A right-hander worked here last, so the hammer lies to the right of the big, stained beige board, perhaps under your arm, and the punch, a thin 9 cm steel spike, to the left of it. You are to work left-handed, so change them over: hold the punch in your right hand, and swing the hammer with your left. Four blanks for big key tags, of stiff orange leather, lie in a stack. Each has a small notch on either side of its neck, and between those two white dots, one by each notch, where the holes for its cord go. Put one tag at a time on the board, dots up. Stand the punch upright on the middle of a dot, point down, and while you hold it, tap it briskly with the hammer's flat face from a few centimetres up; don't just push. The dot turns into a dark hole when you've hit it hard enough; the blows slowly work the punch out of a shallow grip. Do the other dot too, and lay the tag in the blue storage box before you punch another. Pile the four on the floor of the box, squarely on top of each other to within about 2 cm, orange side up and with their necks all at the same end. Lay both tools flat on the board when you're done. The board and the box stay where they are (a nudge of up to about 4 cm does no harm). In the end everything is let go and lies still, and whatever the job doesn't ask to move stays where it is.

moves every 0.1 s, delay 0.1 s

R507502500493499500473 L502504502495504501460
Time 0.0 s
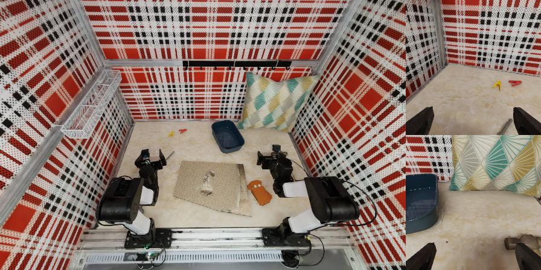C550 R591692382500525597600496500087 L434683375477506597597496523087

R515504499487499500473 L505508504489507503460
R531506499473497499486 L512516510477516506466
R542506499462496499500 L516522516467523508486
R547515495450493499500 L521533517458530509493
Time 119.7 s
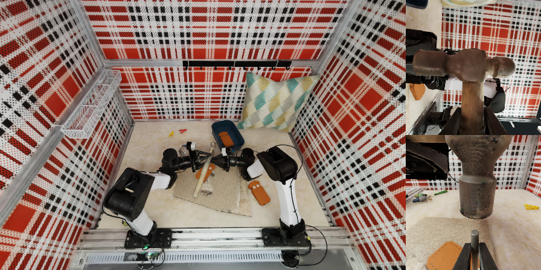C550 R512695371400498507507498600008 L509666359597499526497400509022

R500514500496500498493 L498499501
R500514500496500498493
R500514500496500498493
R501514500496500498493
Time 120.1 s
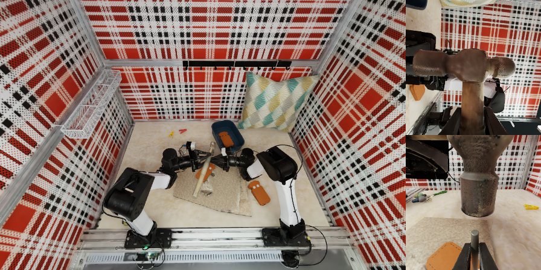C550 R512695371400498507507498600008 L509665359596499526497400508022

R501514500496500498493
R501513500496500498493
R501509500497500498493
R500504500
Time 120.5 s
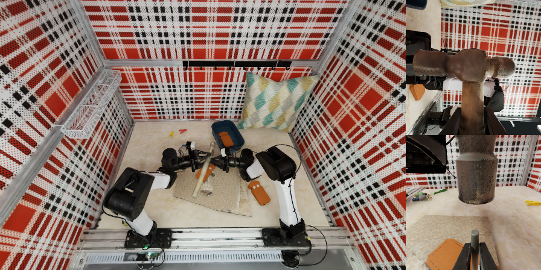C550 R512698371400500507507502600008 L509665359597499526497400508022

hold
hold
hold
hold
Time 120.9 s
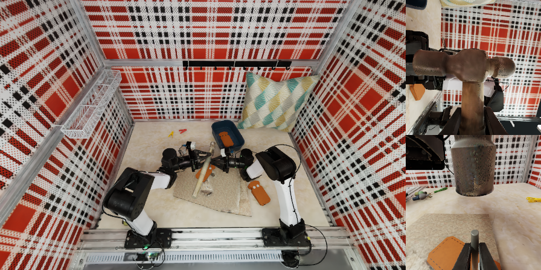C550 R512699371400500507507503600008 L509665359597499526497400508022

R500502500499500500493 L499499500502500499490
R501506500496500499493 L499498500505500498490
R501508500495500498493 L498497499506500498490
R501510500493500497493 L499495498505500498490
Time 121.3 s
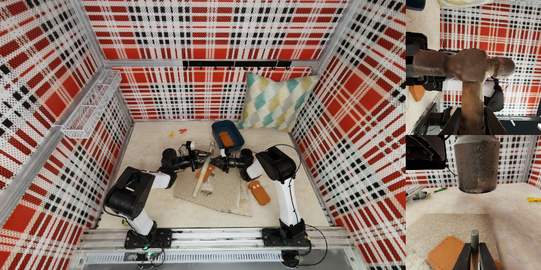C550 R512699371400501507507504600008 L509665360597497526496400506022

R501508500494500498493 L499530496500500500490
R501508499495500498493 L498567494495500502490
R501508499495500498493 L498567493493500503490
R501508499495500498493 L497544491493500503490
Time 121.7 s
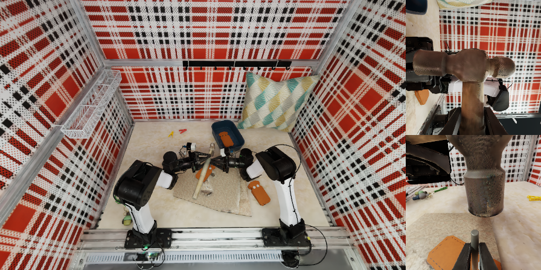C550 R512700371400501507507504600008 L509678360597497525495400504022

R501497499502500501493 L498479494496499502490
R501487499509500504493 L499447497493499503490
R497486502511500505493 L494449501494499502490
R493485504511500505493 L490464507497499501490
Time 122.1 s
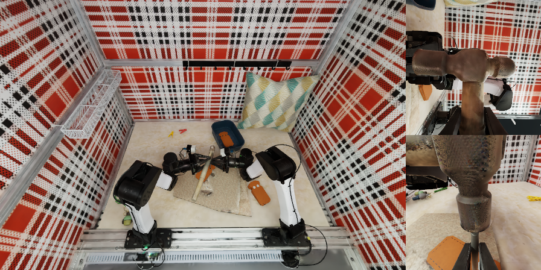C550 R512698371400500507507501600008 L509664359597495525495400502021

R489490507508500503493 L486502512493499503490
R486494508505500502493 L485528512486499505490
R489499506501500501493 L491527506488500504490
R492506505497501499493 L497519501492501502490
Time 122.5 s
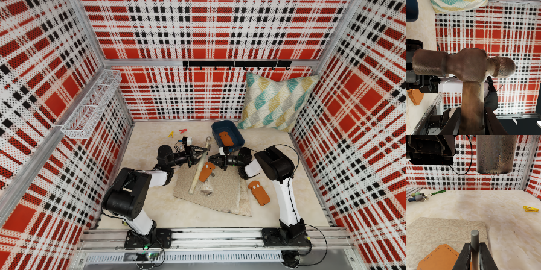C550 R509696374400497506506495600008 L503663364596497528496400504021

R496509502495501498493 L501511497495502501490
R498509502494501498493 L502508496496502501490
R498506501496500499493 L501506497497501501490
R498503501 L501505497
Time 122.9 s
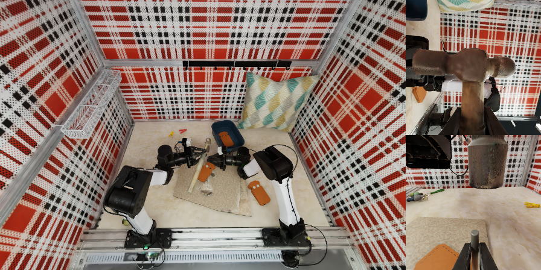C550 R508698374400500507507500600008 L504664364596498526496400506021

R498502500 L501505497
L501505497
L501505498
L500505498
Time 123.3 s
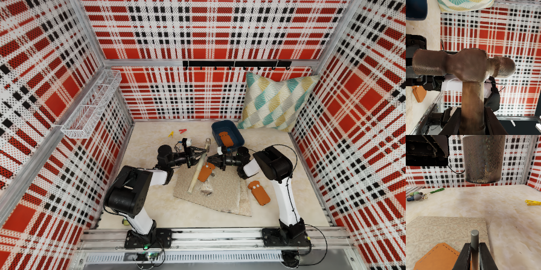C550 R508699374400500507507501600008 L504665364596498526496400507021

R498499500 L500504498
R499498500 L500503498
R499498500 L500503498
R500498500 L499502498
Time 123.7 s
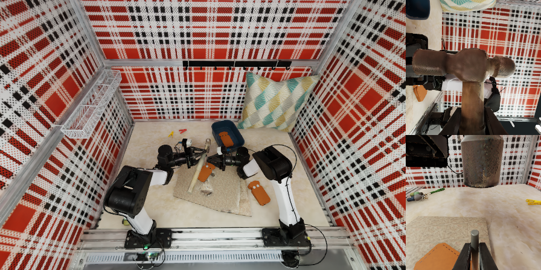C550 R508699374400500507507502600008 L504665364596499526497400509021

hold
hold
hold
L500498500
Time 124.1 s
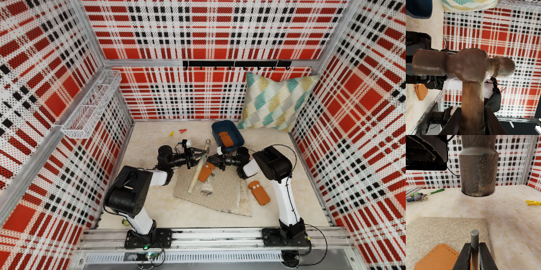C550 R508699374400499507507501600008 L504666363596500526497400510021

L500498500
L500498500
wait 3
R500503500498500499493 L502497499504500499490
R500507500496500498493 L504495498506500498490
R500509500495500497493 L503494499507500497490
R500512500493500496493 L503494499507500497490
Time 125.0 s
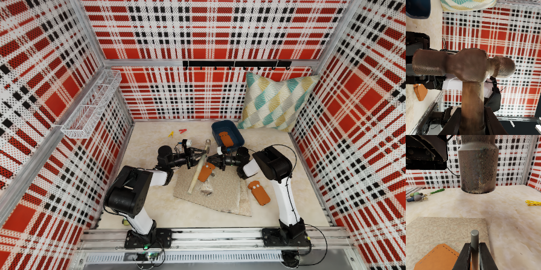C550 R508699374400500507507503600008 L504665363597498526496400506021

R500510500494500497493 L501532499501500499490
R500509499494500497493 L500571498494499502490
R501509499495500497493 L500569498492499503490
R501509499495500497493 L500542497494499502490
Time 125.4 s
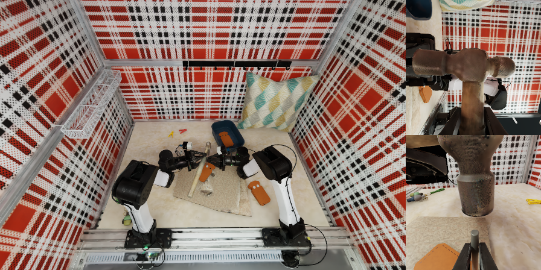C550 R508700375400500507507504600008 L504678362597498525496400504022

R501499498502500500493 L501480502496499500490
R501488498509500503493 L502446504494499501490
R501489498508500503493 L502449504494499501490
R501489498508500503493 L502462506
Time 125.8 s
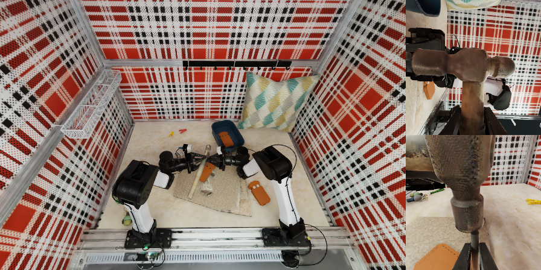C550 R508699375400499507507501600008 L504665361597497525496400503021

R501493498505500502493 L502496507494499501490
R501495498504500501493 L502519508488499503490
R501496498503500501493 L502517507490499502490
R501496498503500501493 L502512506493499501490
